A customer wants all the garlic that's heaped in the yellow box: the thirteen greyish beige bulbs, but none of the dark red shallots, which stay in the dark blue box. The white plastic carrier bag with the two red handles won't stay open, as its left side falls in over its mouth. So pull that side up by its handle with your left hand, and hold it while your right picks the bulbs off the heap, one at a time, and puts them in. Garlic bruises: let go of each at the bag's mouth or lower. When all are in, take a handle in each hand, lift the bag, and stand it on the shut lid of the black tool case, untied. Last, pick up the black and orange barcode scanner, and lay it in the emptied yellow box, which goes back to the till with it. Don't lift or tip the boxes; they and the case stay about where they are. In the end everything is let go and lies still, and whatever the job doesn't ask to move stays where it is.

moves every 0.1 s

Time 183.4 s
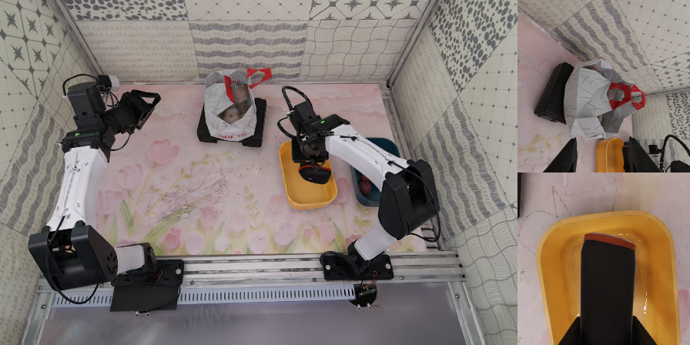C561 R535707380504594534600496499040 L428658395547537580556417506044

R511561494502521495490
R508554505503514495490
R504538512505508496490
R502529512506504497490
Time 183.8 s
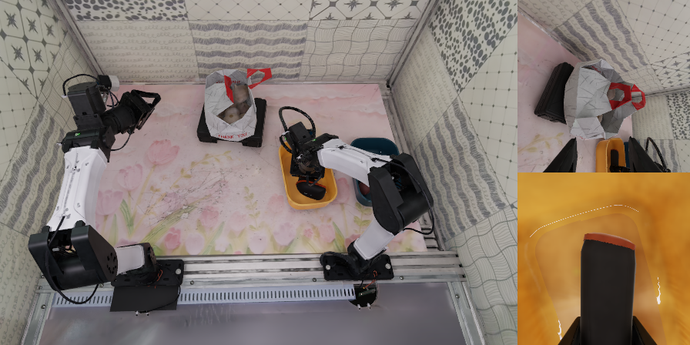C561 R538721377510594532599494486040 L428658395547537580556417506044

R503522510505502496490
R504519507503502495490
R505516505501501494490
R506514503501501493490
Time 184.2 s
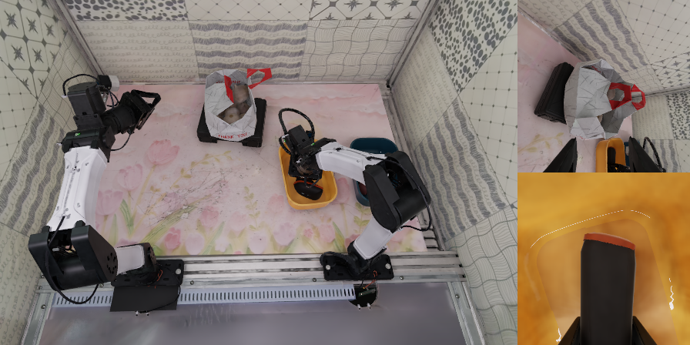C561 R536725380508593536599498484040 L428658395547537580556417506044

R508512501500501493490
R508511499499501493490
R508511499499501493490
R508511499499501493490
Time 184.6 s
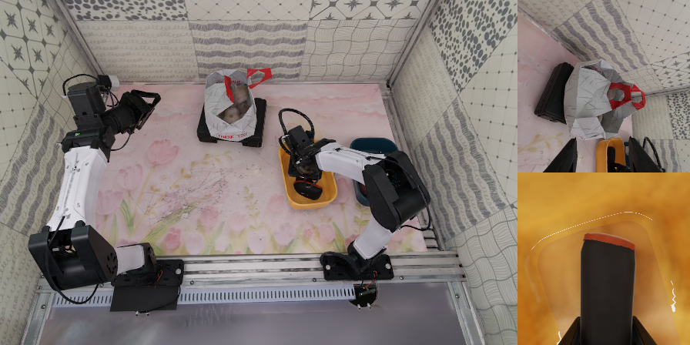C561 R536726380508593537599498484040 L428658395547537580556417506044

R508511499499501493490
R508509498499501493490
R506505498499501495490
R503501500
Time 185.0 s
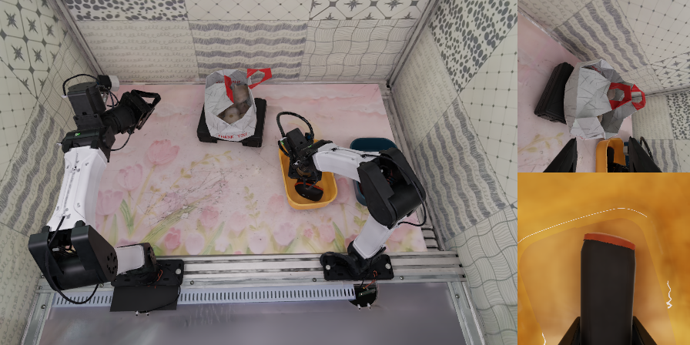C561 R538728380513592536598492484040 L428658395547537580556417506044

hold
hold
hold
R500500499499500500523
